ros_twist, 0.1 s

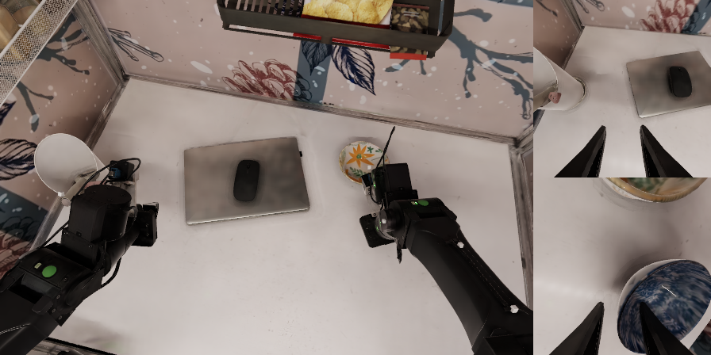R 416 -211 43, 26 -14 -96, 44 -87 25, 42. L 316 281 160, 67 12 -73, 15 -99 -3, 41. Camera 148 0 758, 42 9 -90, 21 -98 0

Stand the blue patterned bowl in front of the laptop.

right_twist: {linear: {x: 0.000, y: 0.000, z: 0.000}, angular: {x: 0.00, y: 0.00, z: 0.00}}
right_gripper: {position: 0.000}
left_twist: {linear: {x: 0.000, y: 0.000, z: 0.000}, angular: {x: 0.00, y: 0.00, z: 0.00}}
left_gripper: {position: 0.040}
